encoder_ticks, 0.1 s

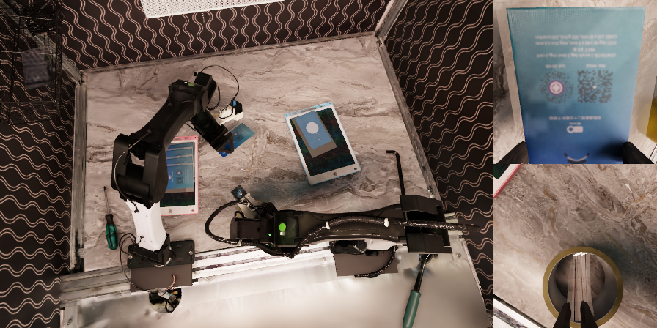R joints 86 90 60 -42 21 45, 87 22 93, 37 25 -89, 59 -81 2, 10. L joints -22 118 92 -70 27 31, 317 97 80, -25 -38 -89, -73 -53 43, 75. Camera -25 36 918, 31 -1 -95, -7 -100 -2
3025,3076,2729,1573,2282,2565,10,1799,3388,3099,1257,2353,2405,75

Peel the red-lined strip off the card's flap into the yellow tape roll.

3025,3076,2729,1572,2283,2565,6,1799,3388,3099,1257,2352,2405,62
